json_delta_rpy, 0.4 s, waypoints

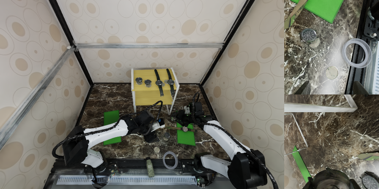R 279 -181 141, 44 52 -73, -39 -62 -68, 44. L 144 -38 149, -6 -65 -76, -93 -24 28, 55. Camera -119 53 876, 64 0 -77, 0 -100 1

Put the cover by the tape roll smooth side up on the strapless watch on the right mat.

{"right": {"position": {"x": 12.3, "y": -61.7, "z": -33.0}, "rotation": {"roll": -21.4, "pitch": 11.0, "yaw": 2.5}, "grip": 0.41}, "left": {"position": {"x": -29.7, "y": 5.0, "z": -47.3}, "rotation": {"roll": 22.6, "pitch": -5.4, "yaw": -5.8}, "grip": 0.63}}
